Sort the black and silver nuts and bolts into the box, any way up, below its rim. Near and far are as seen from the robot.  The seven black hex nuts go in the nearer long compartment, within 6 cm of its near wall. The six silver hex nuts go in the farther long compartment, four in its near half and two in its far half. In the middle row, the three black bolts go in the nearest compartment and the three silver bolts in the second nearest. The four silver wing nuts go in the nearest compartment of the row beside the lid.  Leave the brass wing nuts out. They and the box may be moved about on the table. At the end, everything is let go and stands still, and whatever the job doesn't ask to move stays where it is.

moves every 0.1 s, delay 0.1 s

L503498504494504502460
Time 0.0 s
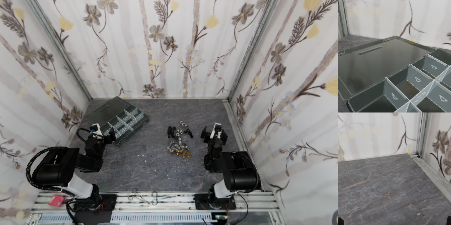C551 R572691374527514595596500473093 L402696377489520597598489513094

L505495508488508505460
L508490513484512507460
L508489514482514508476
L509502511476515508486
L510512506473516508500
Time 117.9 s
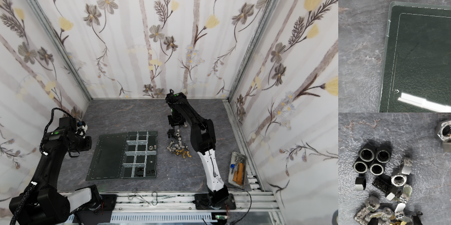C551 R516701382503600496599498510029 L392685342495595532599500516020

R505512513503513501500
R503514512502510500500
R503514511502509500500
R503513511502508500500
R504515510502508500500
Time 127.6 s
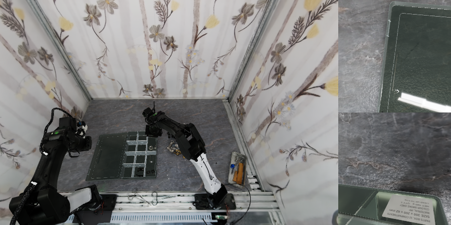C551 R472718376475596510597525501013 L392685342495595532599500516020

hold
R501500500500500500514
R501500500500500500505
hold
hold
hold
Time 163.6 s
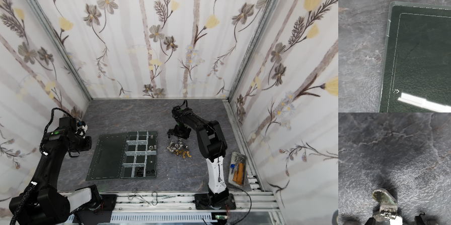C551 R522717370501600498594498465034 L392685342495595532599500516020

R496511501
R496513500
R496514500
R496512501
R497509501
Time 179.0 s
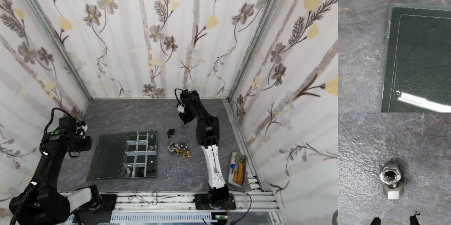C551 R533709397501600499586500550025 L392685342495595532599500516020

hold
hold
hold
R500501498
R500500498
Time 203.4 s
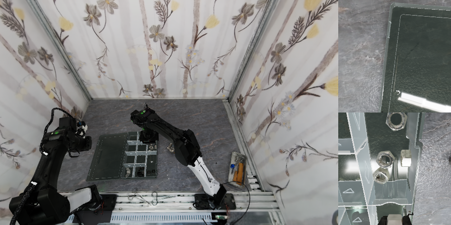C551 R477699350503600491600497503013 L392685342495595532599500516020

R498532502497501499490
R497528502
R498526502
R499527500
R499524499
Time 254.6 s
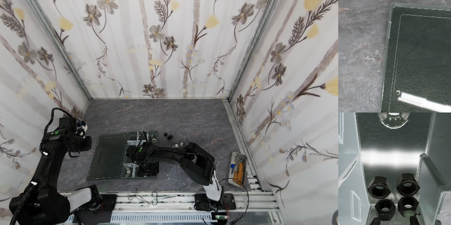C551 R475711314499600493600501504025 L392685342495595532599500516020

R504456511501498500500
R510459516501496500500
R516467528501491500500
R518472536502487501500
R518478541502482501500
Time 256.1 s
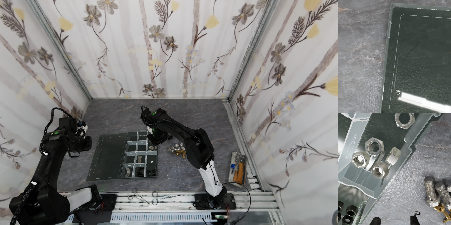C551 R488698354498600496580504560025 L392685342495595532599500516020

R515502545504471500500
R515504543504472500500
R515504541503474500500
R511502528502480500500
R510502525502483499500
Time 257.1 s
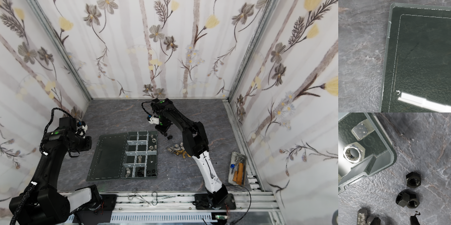C551 R495704376498600499549502587025 L392685342495595532599500516020

R504503513502494500500
R505504512502495500500
R506503512502496500500
R506504513502496500500
R505505513501496500500
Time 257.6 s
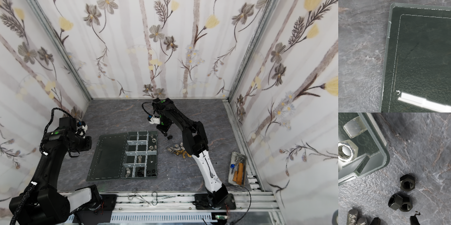C551 R496706378498600499544502590025 L392685342495595532599500516020

R504503512502497500500
R503500510502498501500
R502496508
R502496507
R503496507
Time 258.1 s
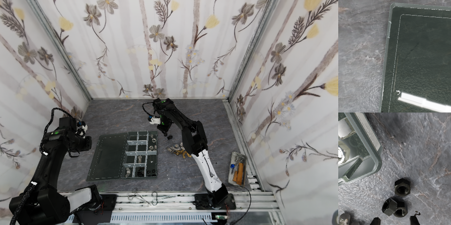C551 R496708380498600499542502591025 L392685342495595532599500516020

R503496507
R503496507
R501496505
R499497503
hold
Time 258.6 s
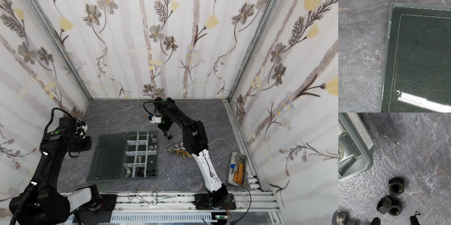C551 R497707381498600501542501591025 L392685342495595532599500516020

hold
hold
hold
R500511500500499499510
R500521500500498499510
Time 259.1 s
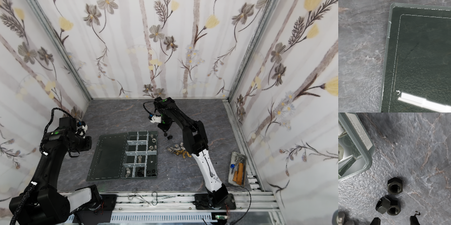C551 R497707382497600501542500591027 L392685342495595532599500516020

R500521499499499499505
R500524498
R499522499
R500524498499499500500
R500518498
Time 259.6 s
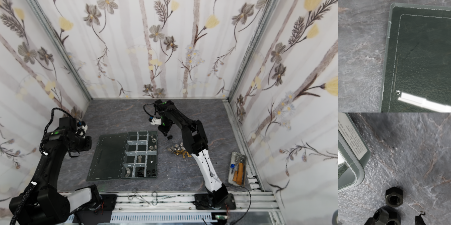C551 R497714382498600500541501591034 L392685342495595532599500516020

R500515499
R500515499
R501517497
R501517496
R501517496
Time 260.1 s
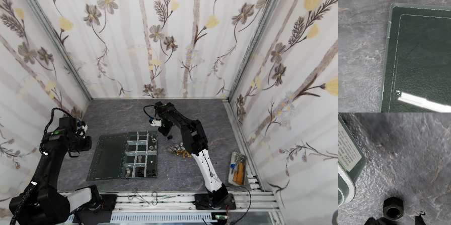C551 R497717382497600501540500591034 L392685342495595532599500516020

R501518496
R501516496
R501513495
R502510495
R502509494
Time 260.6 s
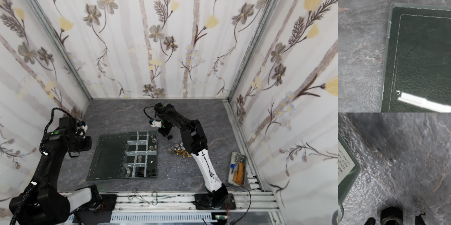C551 R496720383497600502540500591034 L392685342495595532599500516020

R502508494
R502508494
R502506495
R501503497
R500502498
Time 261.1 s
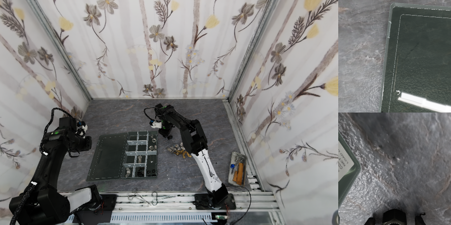C551 R497722381498600500540501591034 L392685342495595532599500516020

hold
hold
R500501500500500500465
R500501500500500500465
R500500500500500500480
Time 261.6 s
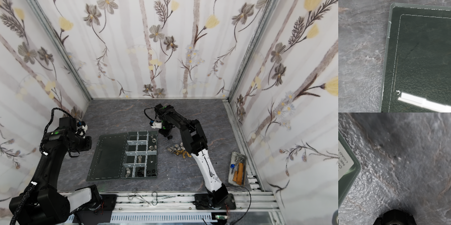C551 R497722381498600500540501591020 L392685342495595532599500516020

R500500500500500500480
R500500500500500500480
R500488499
R500476499
R497464493501499501490
R494454488501498501490
R492453477501496502490
R487446470502494504490
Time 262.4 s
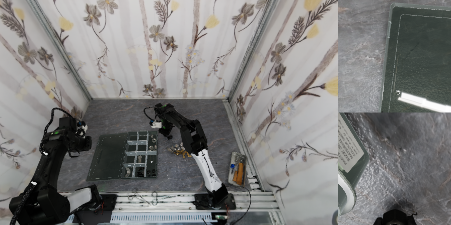C551 R497718378500600496539503592020 L392685342495595532599500516020

R484445465503492506490
R485450461503492506490
R485460458501491506490
R485467457500490506490
R484471458501490507490
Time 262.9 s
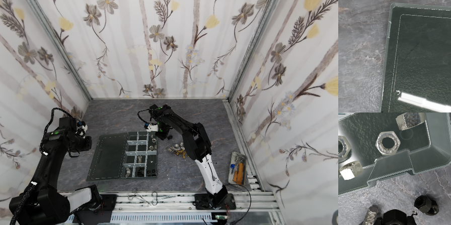C551 R492706364498600497529504596020 L392685342495595532599500516020

R483471458501489508490
R482471459502489509490
R480472461503489510490
R480475460503490510490
R480477459503490509490
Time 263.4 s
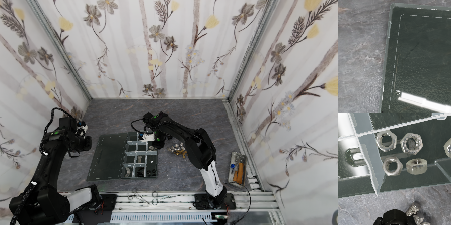C551 R486703347495600495515506599020 L392685342495595532599500516020

R480479460503490509490
R480481460502491510490
R481483460502492510490
R481484460502493510490
R480487460502494510490
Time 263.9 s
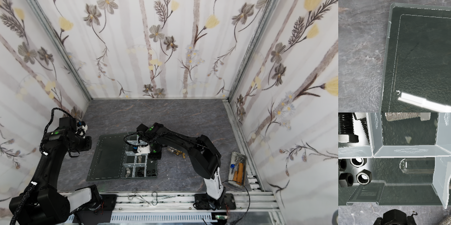C551 R481702329492599493499507600020 L392685342495595532599500516020

R479490461502495510490
R482498469501498509490
R484504477501500508490
R488509490501502508490
R489509498502503508490
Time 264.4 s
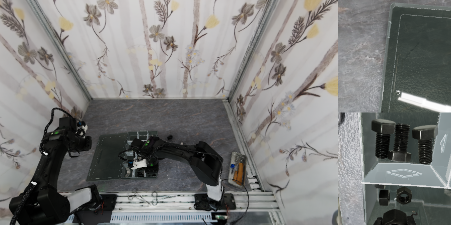C551 R478708316491599493493507599020 L392685342495595532599500516020

R489507502502502508490
R488500502502502507490
R488500502502501507490
R489502501501501505490
R492504500500501504490
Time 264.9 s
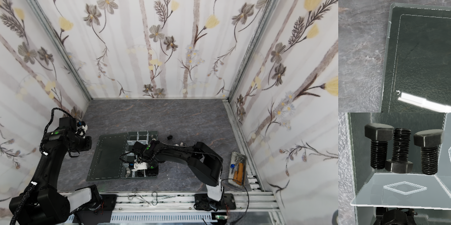C551 R477713317487599494494505600020 L392685342495595532599500516020

R492504499500501503490
R493505499500501503490
R493505499500501503490
R493505498500500503490
R493502498500500503490
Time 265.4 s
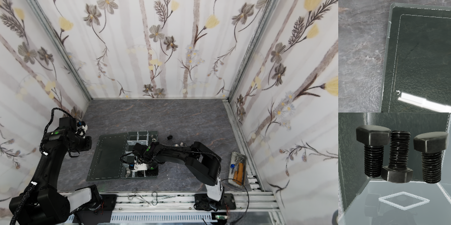C551 R476717317487599495494505600020 L392685342495595532599500516020

R493499498500500503490
R493497499500500503490
R494496499500501503490
R495496498
R495496498
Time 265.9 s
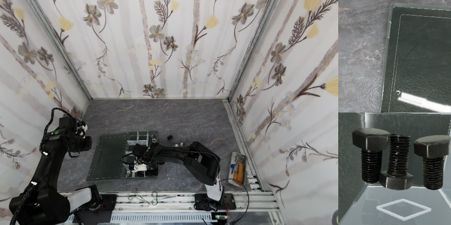C551 R475718317486599495494504600020 L392685342495595532599500516020

R496496498
R497496499
R498496499
R498496500
R499496500
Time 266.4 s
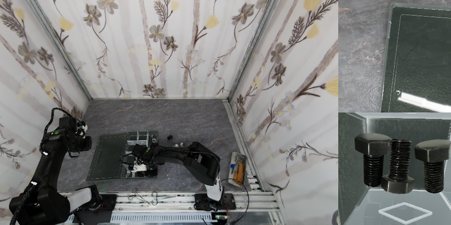C551 R475718317485599495495505600020 L392685342495595532599500516020

R499496500
R499496500
R499497500
R499497500
R499497501
R500497501
R500498500
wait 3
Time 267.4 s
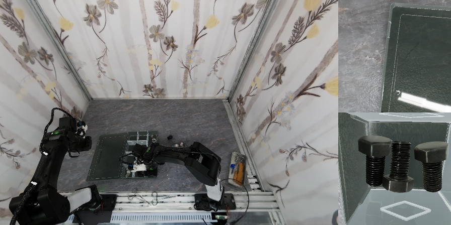C551 R474717317484599495495504600020 L392685342495595532599500516020

hold
R500501500500500500514
R500501500500500500505
hold
hold
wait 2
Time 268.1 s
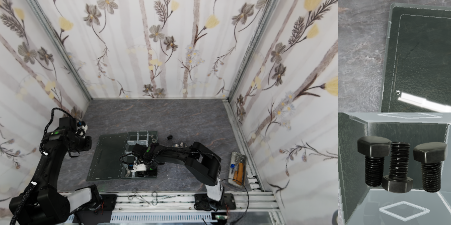C551 R474717317484599495495504600025 L392685342495595532599500516020

hold
R502488500
R504476500
R504463500
R500452502
R501453507
R507459510
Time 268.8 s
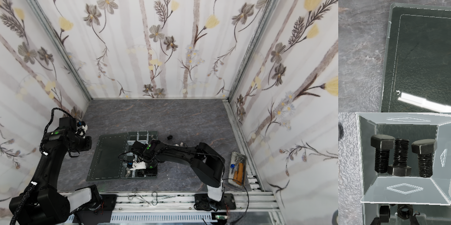C551 R474707317482598495495504600025 L392685342495595532599500516020

R516472519499498497500
R523480530499498496500
R525486538500497497500
R525491539500495498500
R523496538500494498500
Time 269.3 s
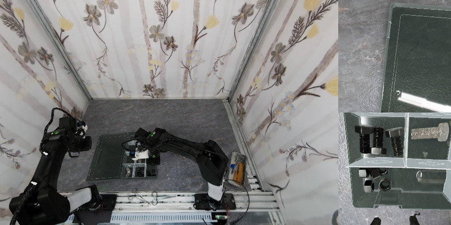C551 R481696328483598496496503600025 L392685342495595532599500516020

R522499537500493498500
R521503538500492498500
R521507538500492497500
R521510539500492497500
R520510539500492498500
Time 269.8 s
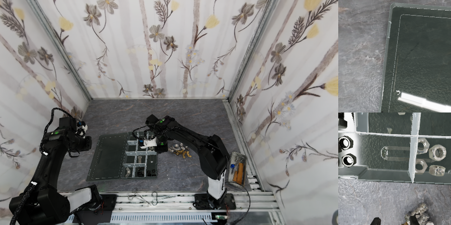C551 R489696343483598497492501600025 L392685342495595532599500516020

R520510539499492498500
R521511540499492498500
R520512539499492498500
R521514538499493498500
R521515536499493498500
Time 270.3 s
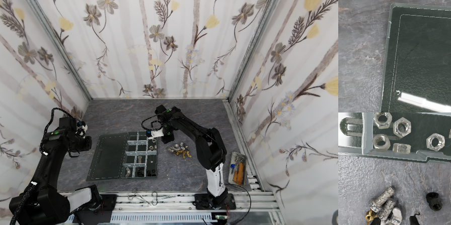C551 R497698360484599498487500599025 L392685342495595532599500516020

R521516535498493498500
R515513524498494498500
R513514520498495498500
R512514517498495498500
R512514518498496499500
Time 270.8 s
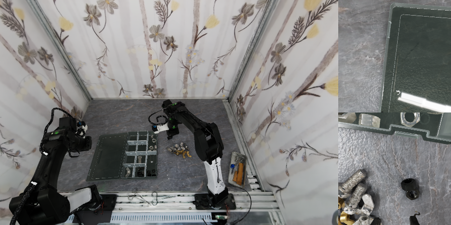C551 R503701370484599499482498598025 L392685342495595532599500516020

R511513515497497499500
R510514512497498498500
R507514510497498499500
R506514508497498499500
R507515508497498499500
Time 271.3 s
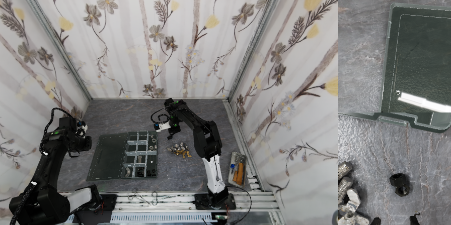C551 R506704374485599498481499598025 L392685342495595532599500516020

R506514510
R506514510
R505514511
R505512508
R503510507
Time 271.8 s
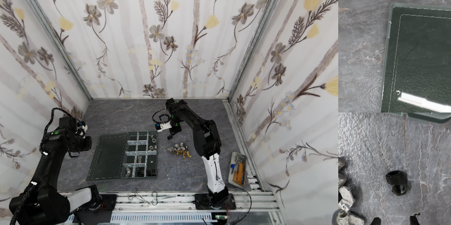C551 R507707376485599497480500598025 L392685342495595532599500516020

R503509505
R502508505
R502509504
R503509504
R503508502
R503505501
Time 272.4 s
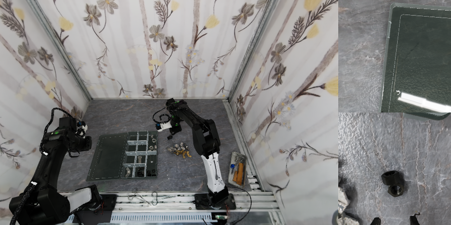C551 R508709377485599496479501598025 L392685342495595532599500516020

hold
hold
hold
hold
hold
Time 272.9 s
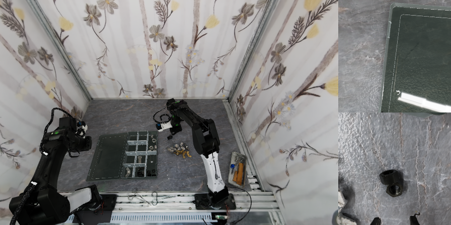C551 R508709378485599496479501598025 L392685342495595532599500516020

hold
hold
hold
hold
R498510500500500500512
R497518500500501500512
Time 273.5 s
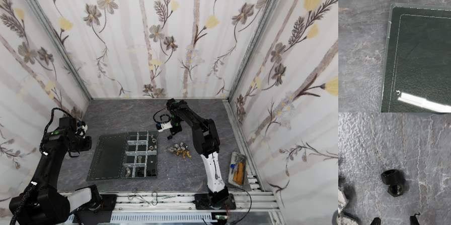C551 R508709378485599496479501598030 L392685342495595532599500516020

R496522500500501500507
R496526498
R496524499
R496519500
R496516500
